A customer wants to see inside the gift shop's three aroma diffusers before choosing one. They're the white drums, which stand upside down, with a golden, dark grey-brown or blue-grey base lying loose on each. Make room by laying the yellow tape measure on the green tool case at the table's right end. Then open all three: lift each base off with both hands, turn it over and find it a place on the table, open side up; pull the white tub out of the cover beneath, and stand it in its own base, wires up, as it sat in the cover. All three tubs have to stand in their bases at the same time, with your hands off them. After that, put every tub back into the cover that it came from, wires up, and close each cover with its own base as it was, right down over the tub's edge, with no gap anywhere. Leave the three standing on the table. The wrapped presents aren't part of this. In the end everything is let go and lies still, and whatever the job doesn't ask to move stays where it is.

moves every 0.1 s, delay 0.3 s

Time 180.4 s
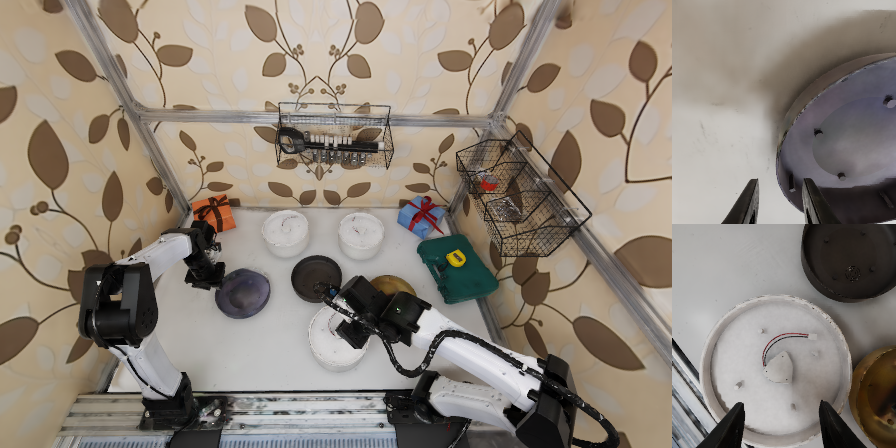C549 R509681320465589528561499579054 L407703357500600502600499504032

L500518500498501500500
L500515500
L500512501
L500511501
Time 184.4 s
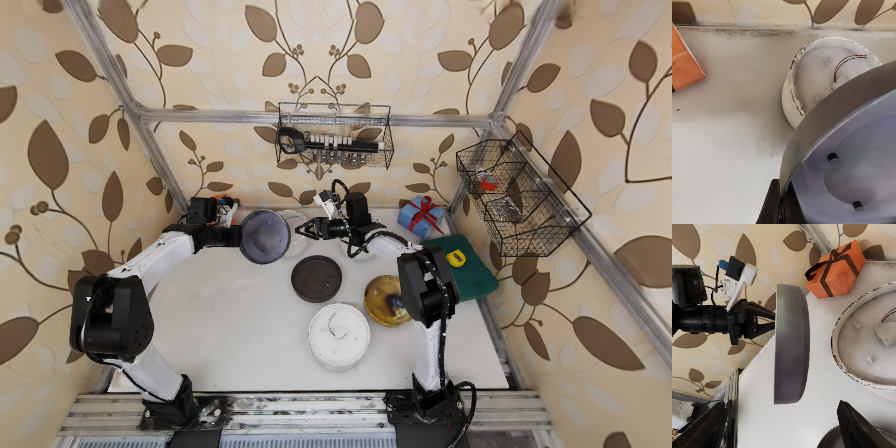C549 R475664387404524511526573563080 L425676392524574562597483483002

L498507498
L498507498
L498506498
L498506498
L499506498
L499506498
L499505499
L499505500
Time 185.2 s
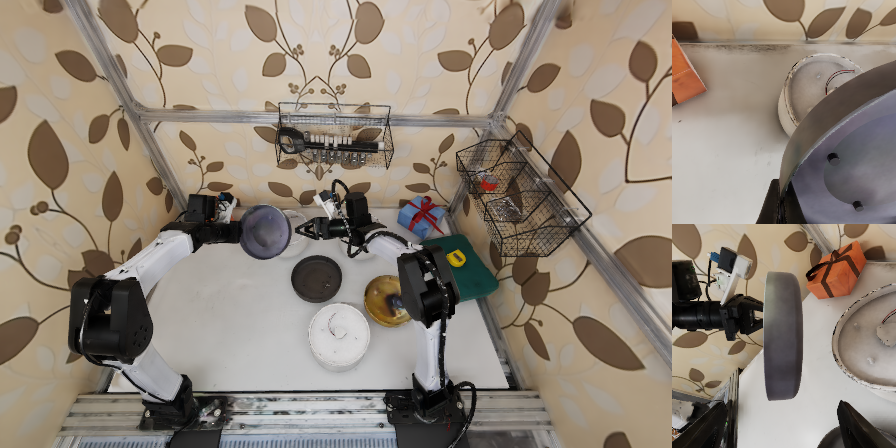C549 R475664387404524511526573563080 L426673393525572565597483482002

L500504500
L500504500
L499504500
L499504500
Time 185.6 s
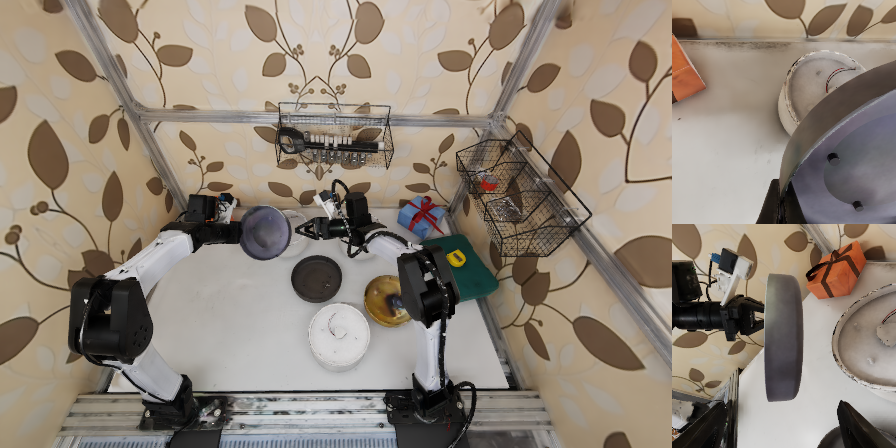C549 R475664387404524511526573563080 L426674393525573564597483482002

L500504500
L500503500
L499502500
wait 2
R497502502
R493502503500501501500
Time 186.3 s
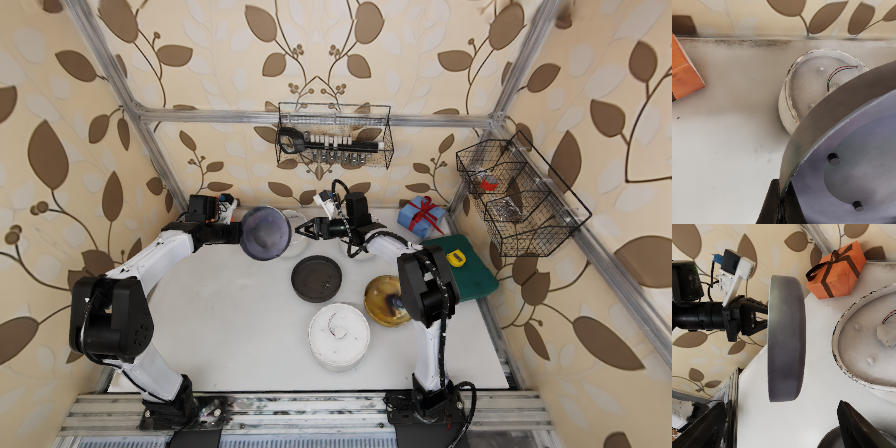C549 R475664387404524511526573563080 L426675393524573563597483483002

R484505506
R476505507499501502500
R469504506
R467499505
R472495505502500502494
R476492505503500502494
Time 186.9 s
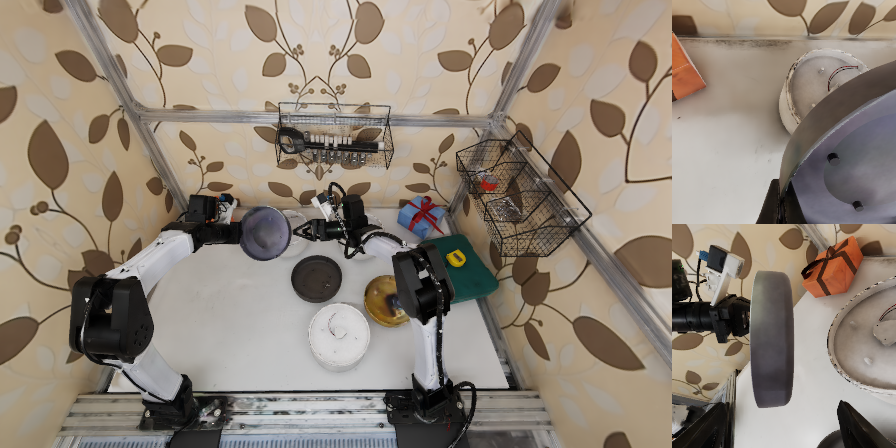C549 R472669389404525511526575561080 L426675393524573564597483483002

R482491504502500502492
R486492503502500502495
R490492502
R493492502
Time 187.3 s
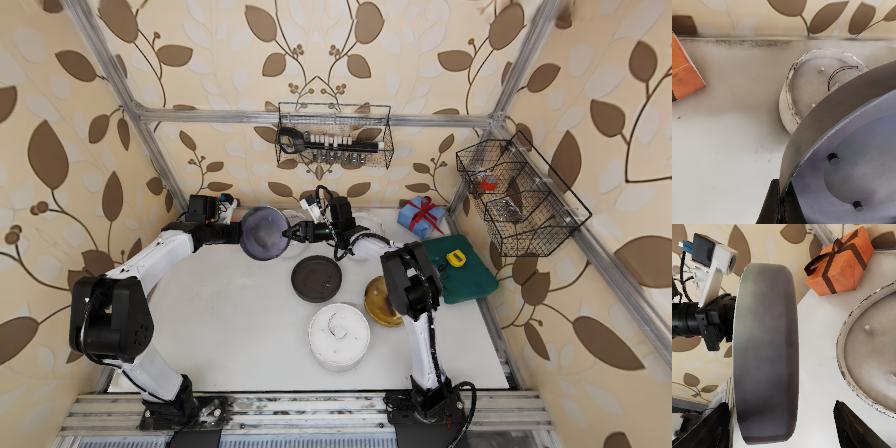C549 R464671389404525510525575561074 L426675393524573564597483483002

R494491502
R494491502
R494491502
R494491502
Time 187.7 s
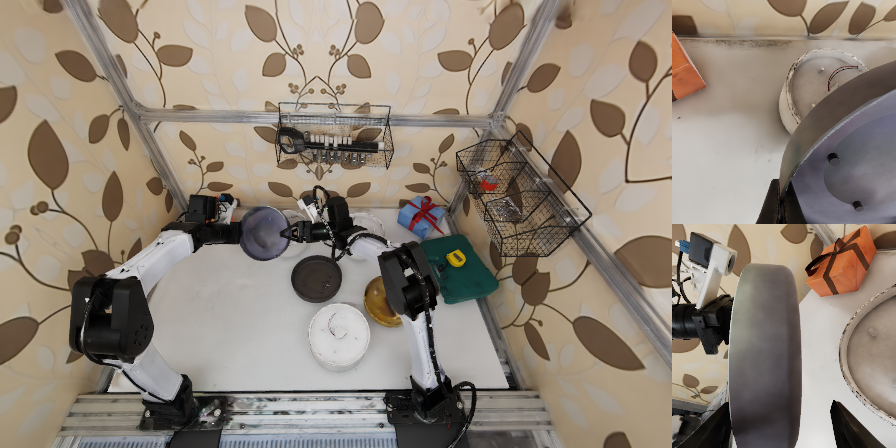C549 R462671389404524510525575561070 L426675393524573564597483483002

R495493501
R497496500
hold
hold
hold
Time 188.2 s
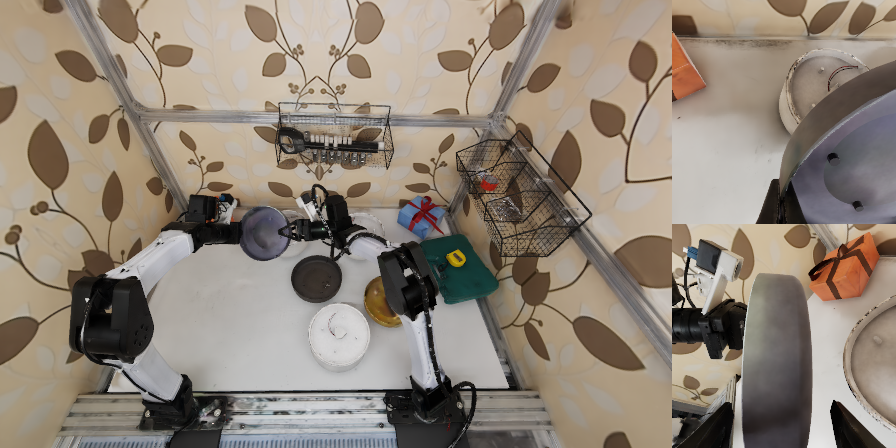C549 R461669389403523510524574563070 L426675393524573563597483483002

hold
R500500500500500500460
R500500500500500500460
R500500500500500500469
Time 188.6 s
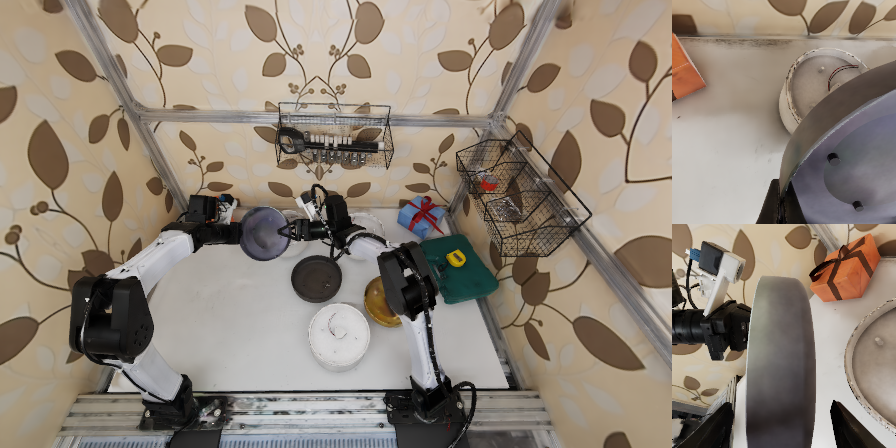C549 R461669389403523510524574563070 L426675392524573563597483483002

R500500500500500500485
R500500500500500500485
R500500500500500500485
L500500500501500500525
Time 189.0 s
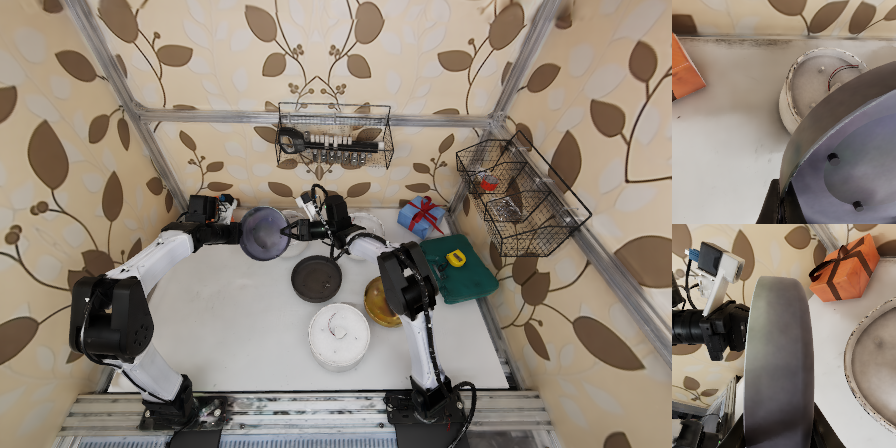C549 R461669390403523511524574562036 L426675392524573563597483483002

L500500500501500500525
L500500500500500500517
R500495499 L500502497
R500492498 L500503497
R500492499 L500502497
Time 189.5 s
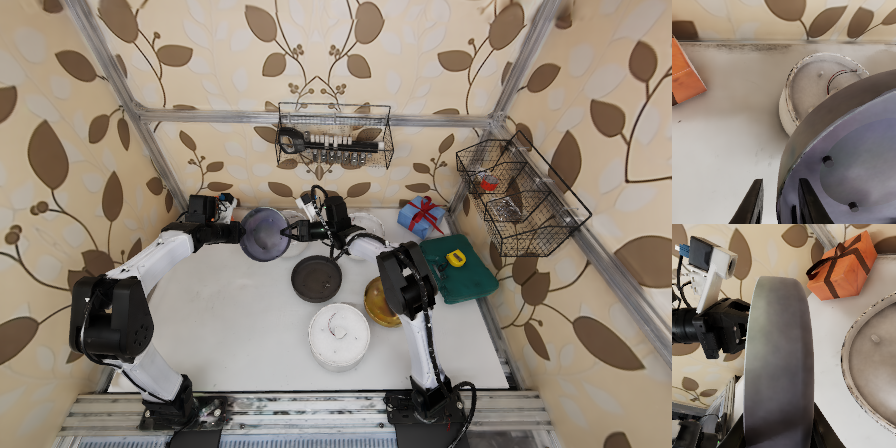C549 R461671390403524511525575561036 L426674393524572565597483482026

R500492499 L497497487496500500500
R500492499 L494492476495501501500
R500493499 L491477472497500500500
R500493499 L488463471502500500500
R501489501512499499490 L489468480
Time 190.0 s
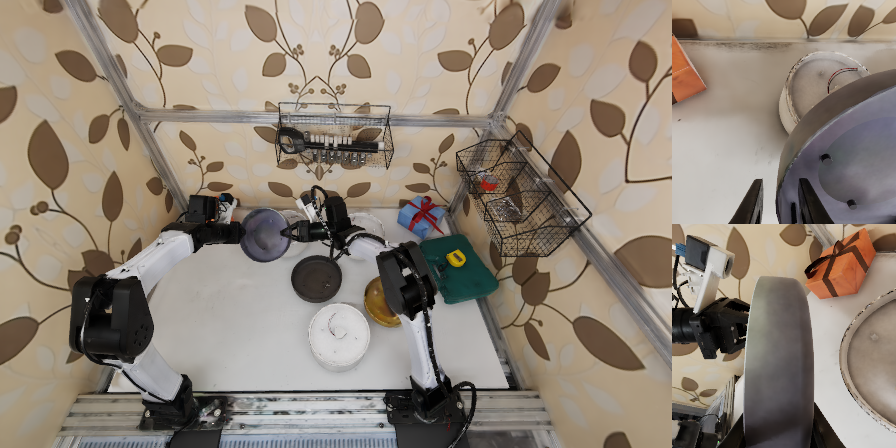C549 R461671390404524511526575561036 L426675392524573564597483483026

R502486504522499497490 L493483487
R503472510540498493490 L498498493
R504459515555499491490 L499504495497501501500
R505448519565499489490 L499503496
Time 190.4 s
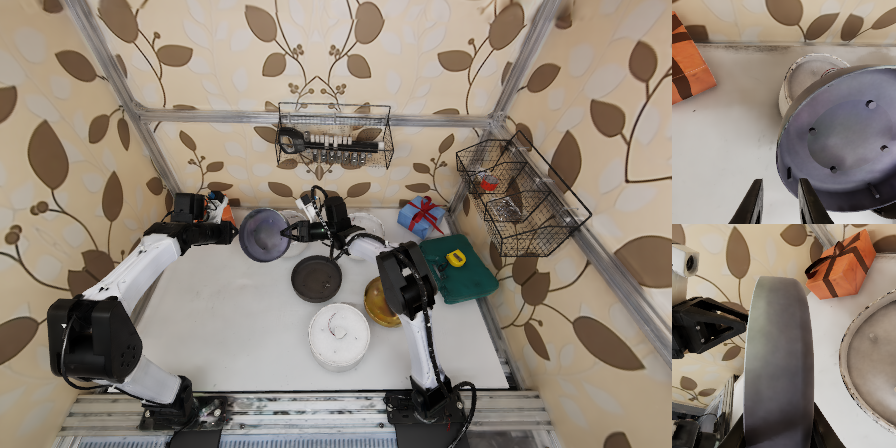C549 R461671390404524511525573564036 L423665386524571566597483483026

R506443520571499488490 L499503497
R507450521572500486490 L499501499
R508461520572501484490
R509475521571502481490
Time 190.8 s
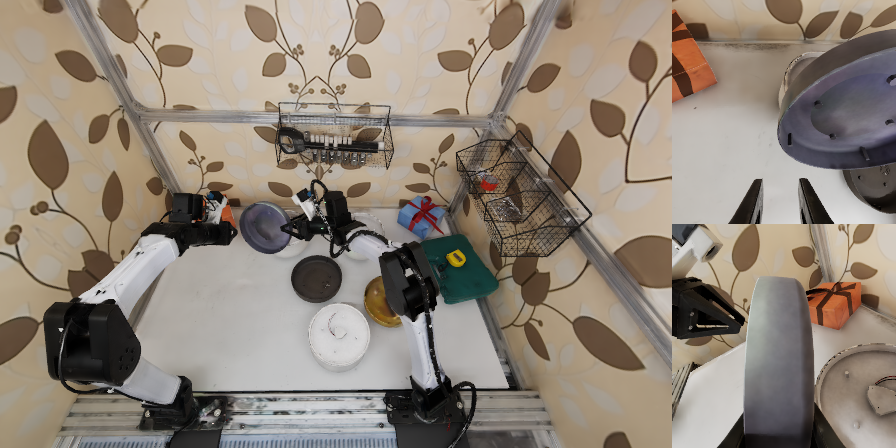C549 R461664394405524519527535590036 L423665384524573564597483483026

R509481522571503480490
R510488522572505479490 L499499501
R511496521572506479490 L499499502
R512511520570507477490 L507501521496499487500
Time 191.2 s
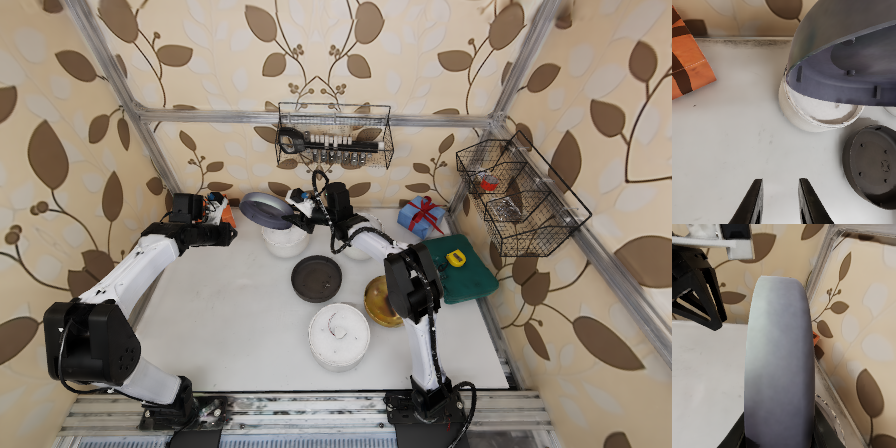C549 R462655399407520532524469592036 L423666384524573564597483482026

R513518520568508475490 L516504540492498475500
R512533520562509475490 L520509563485496463491
R512551520556509475490 L522514571479495455491
R509561516534508482490 L521514573473494448487
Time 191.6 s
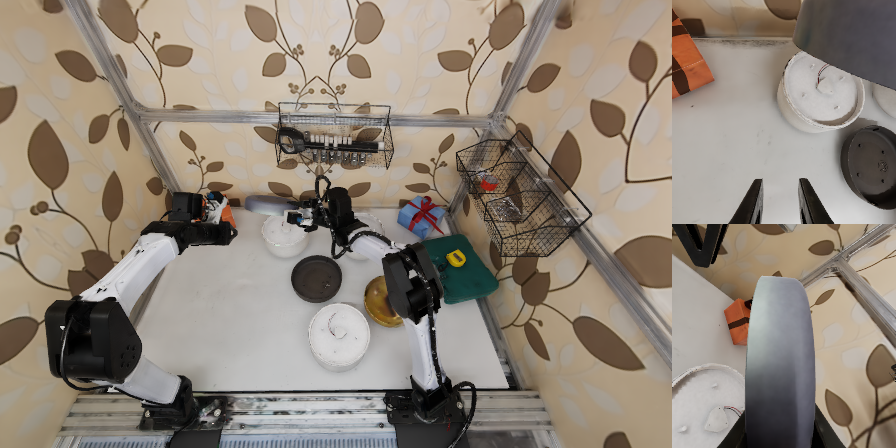C549 R464657403411513544513416552036 L423665387528573563596479483026

R507561512516506488490 L521514571469493442492
R506541508506504494490 L519514553469495445493
R505522506503503498490 L518515536470497450500
R505510505503503500490 L515514516477499465494
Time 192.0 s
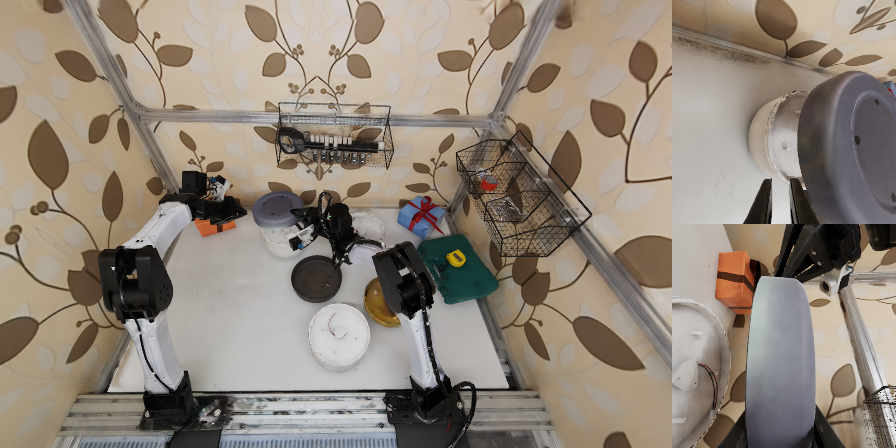C549 R466671406414508551496400508036 L426671414553566554580440495011

R505510505502503500490 L512509507485500477500
R505512505501503499490 L509503500491501487500
R505514504500503499490 L506498500496501492500
R506515504499503499490 L504499500498501495500
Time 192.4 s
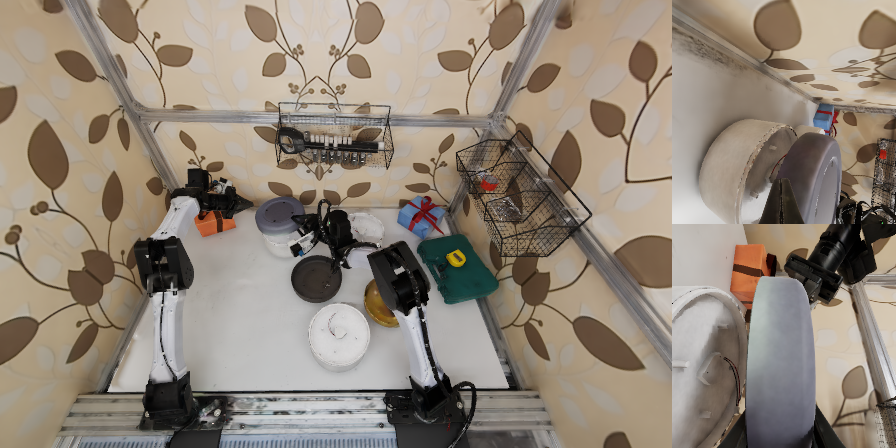C549 R466676406415509552493400505036 L427679429575549545547413515000

R506515504499503499490 L503503500497500496500
R505515504499503499490 L502504500497500497500
R504511503499502499490 L502504500498500498500
R503505502 L502505501
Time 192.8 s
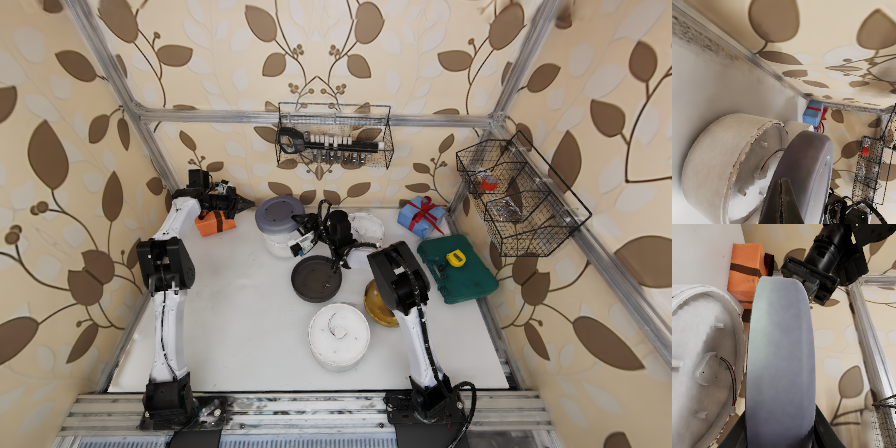C549 R466676406415508552493400504036 L429678429578545543541411518000

R502499501 L501505501
R501497501 L501505501
R501497501 L501504500
R501498501
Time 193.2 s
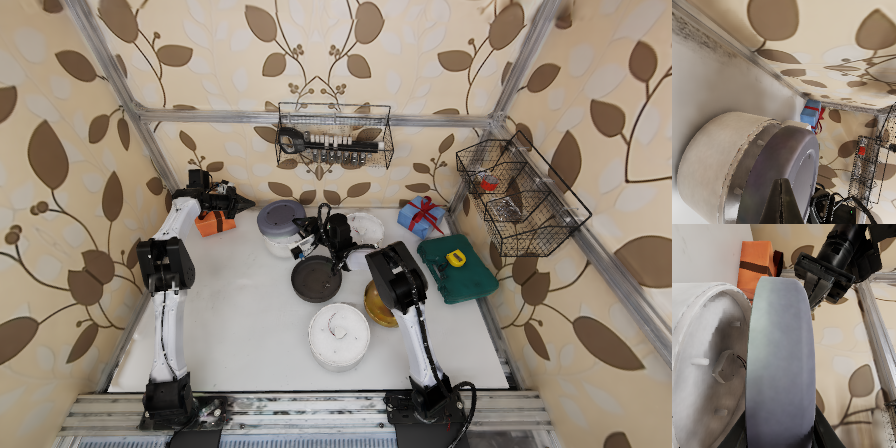C549 R467680406416510553492400505036 L429677429579544543540410519000

R500498501
hold
R500498501
hold
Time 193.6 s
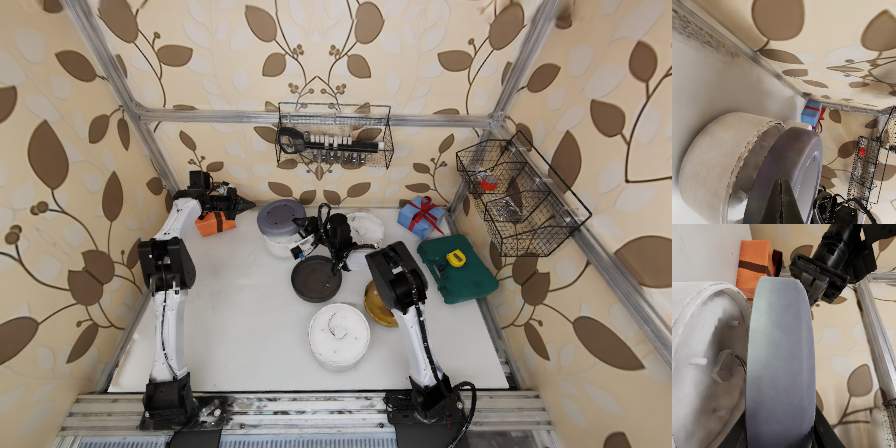C549 R467680407416509553492400505036 L429679429579544542539410520000

R500498501
hold
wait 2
L500498500
L500498500
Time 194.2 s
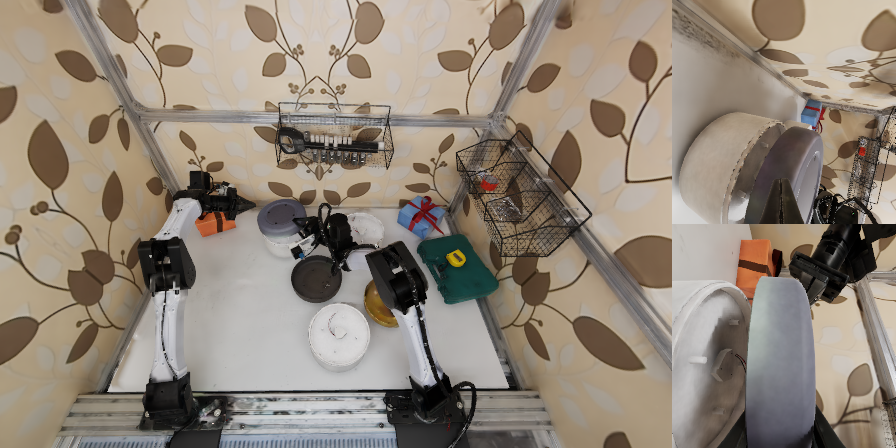C549 R467680407416509553492400505036 L429679429579544542539410520000

L500498500
L500497500
L500498500
L500498500
R500504501498500498490 L506496502
R500511503496500497490 L512495505500499500500
R500512503496500497490 L517495505
R500513503496500497490 L521494505501500500500
R500514502497500497490 L516495505
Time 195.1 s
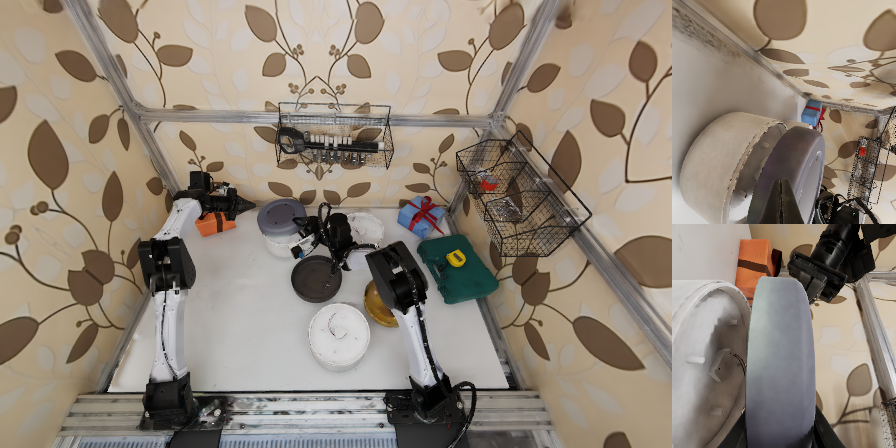C549 R467679407416509553492400505036 L429679429579544542539410521000

R500514501497500498490 L508496504
R501512500497500498490 L500496505
R501510500497500499490 L497497506
R501509500 L496497506501497501500
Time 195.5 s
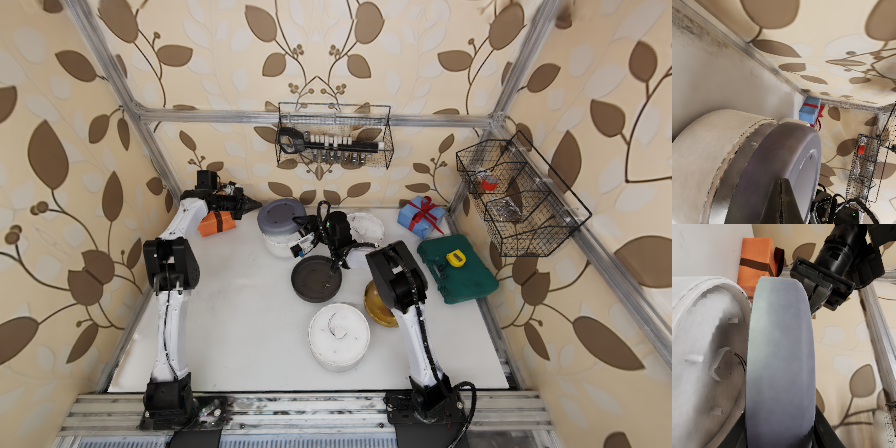C549 R467680408416511553491401506036 L435679429581544540539410520000

R500508500 L496497506501497501500
R500508500 L497497505
R500507500 L498498503
R500504500 L498498502
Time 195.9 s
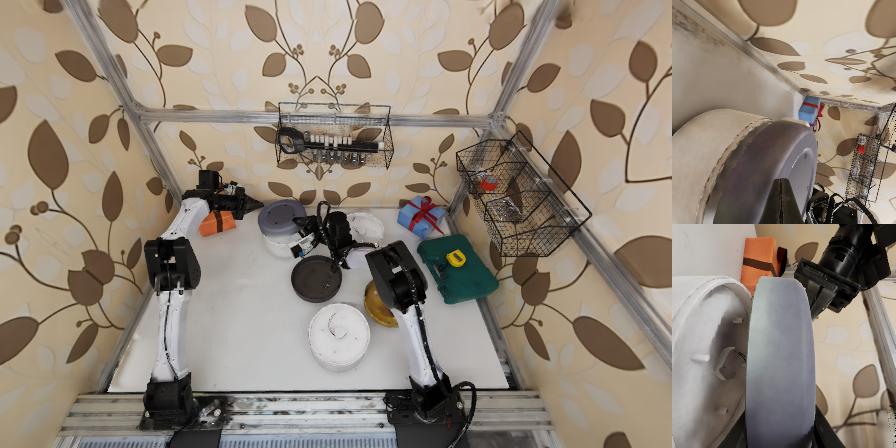C549 R467681408416512553490401507036 L436678429580544540539410520000

hold
hold
R500498500
R500498500
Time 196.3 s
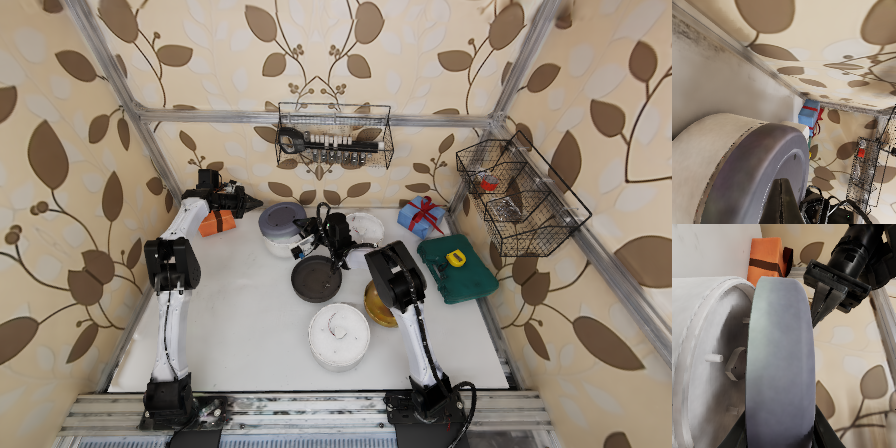C549 R467683408417514553489401509036 L436678430579544542539410520000

R500498500
R500498500
R500498500
R500498500
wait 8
R500499499 L506498498502500500500
R500499499502500500490 L512497496505500500500
R500501498 L518501488502500500500
R500503498 L522497482501500500500
R501505498 L521489488
R501506497 L517487493503501500500
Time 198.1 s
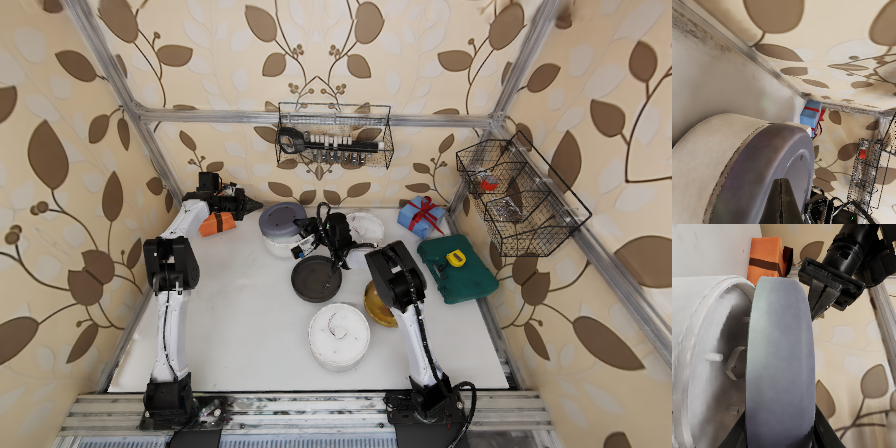C549 R467683408417514553489401509036 L435681429579544542539410522000

R502509497 L516489495502503499500
R502513496499500498490 L513494495
R502513496 L508494496
R502513496 L507495496
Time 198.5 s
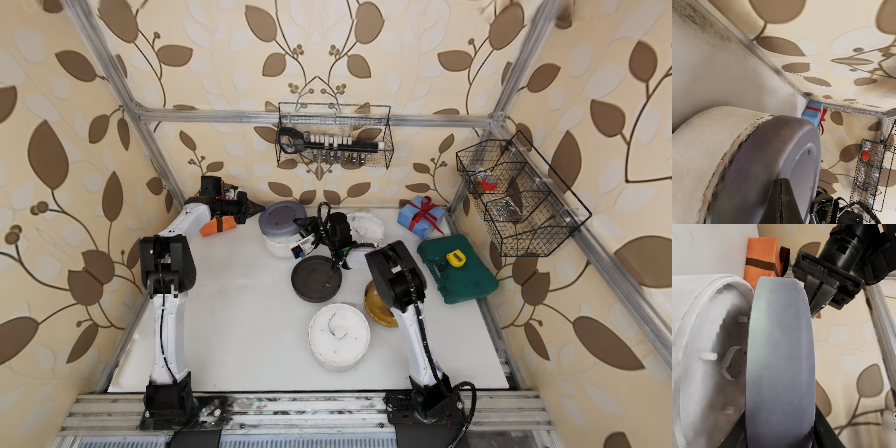C549 R467682408416512553490401507036 L438681426578545544539410521000

R502513497 L506495496
R502513496 L505495496
R502511497 L503495498
R501509498 L501496499
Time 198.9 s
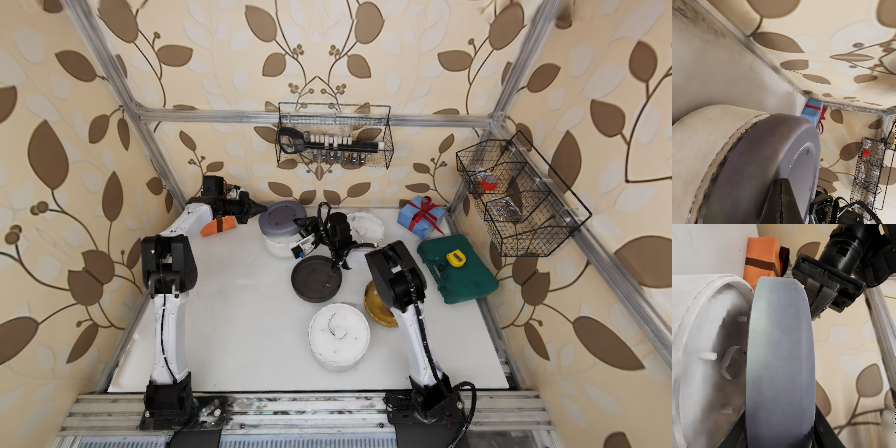C549 R467682408416512553490401507035 L440681426579544543539410521000

R500505500 L500498500
R500502500
hold
hold
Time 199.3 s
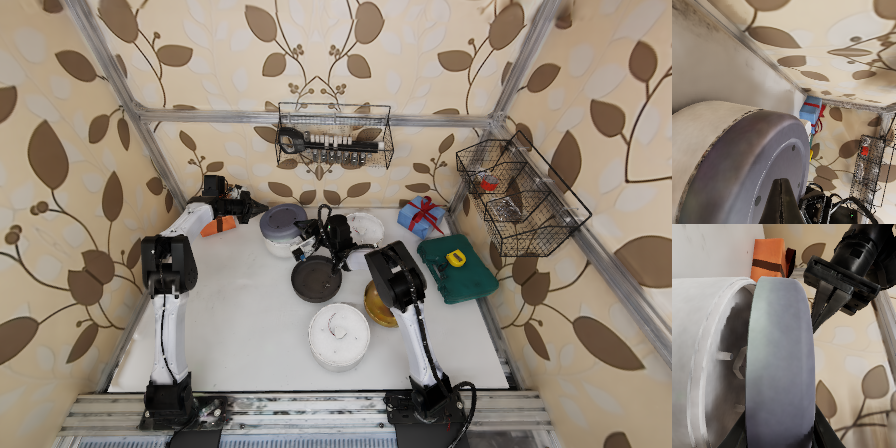C549 R468685407416514553489401508035 L441679425579544542539410520000

hold
R501500499 L506502500
R502498499 L512504499502499500500
R503498498 L511511497501499500500
R503497498 L509517497500499501500
R503499499 L501529499496497503500
R502501499 L495542497491496505500
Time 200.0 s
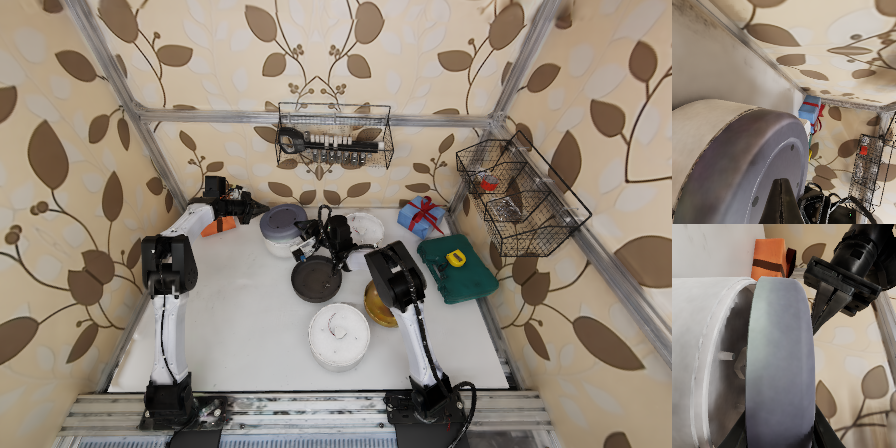C549 R468685407416514553489401508035 L443680424580543542538410520000

R502500499499501500505 L494537498492496505500
R502500499 L493535498492496505500
R502500499 L493535498492496505500
R502500500 L493534498492496505500
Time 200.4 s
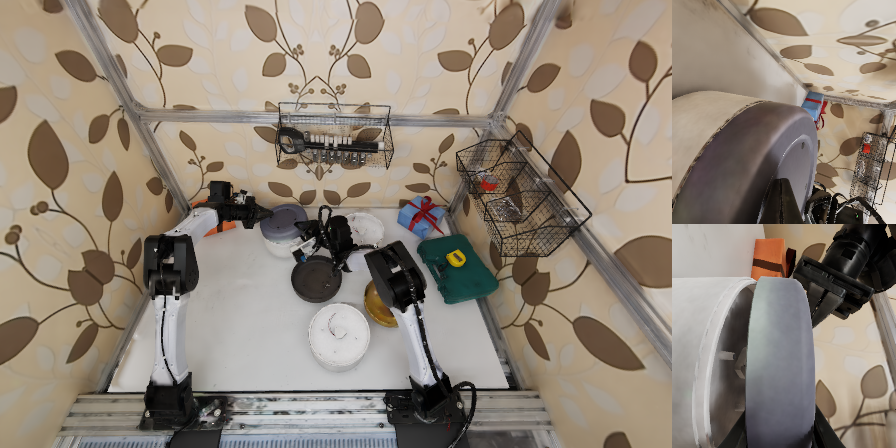C549 R468685407416513553489401507035 L445683423580543541538410521000

L493534498492496505500
R502499500498500499514 L493534498492496505500
R501498500497500499511 L494534498492496505500
R503500498496500497506 L494533498492496505500
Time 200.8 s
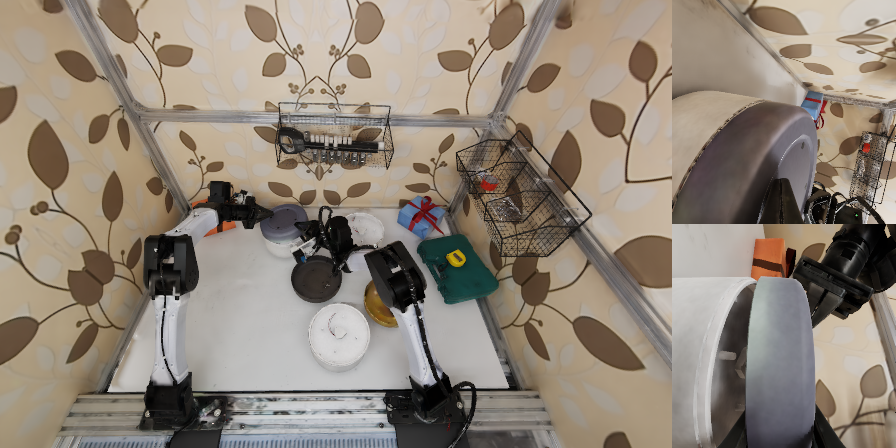C549 R468685407416513553489401507036 L445683423581543541538410521000

R505500497496500495500 L495531498492496505500
R508498495497500495500 L495531498492496505500
R510494494497500494500 L495530498492496505500
R513493492498500495500 L495530498492496504500
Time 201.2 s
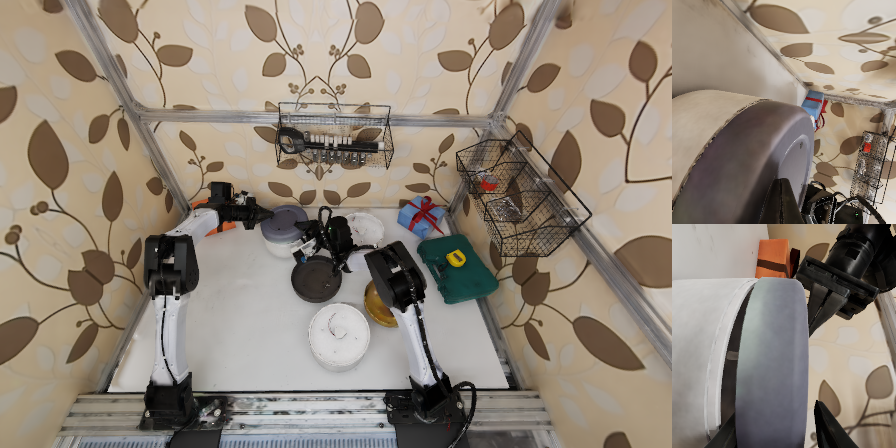C549 R468687407417515553488401509047 L446684423581543540538410521000

R515491491498500496500 L495530498492496504500
R518490489 L495529497493496504500
R519490488500499499500 L496530497492496504500
R519489488 L496530497492496504500
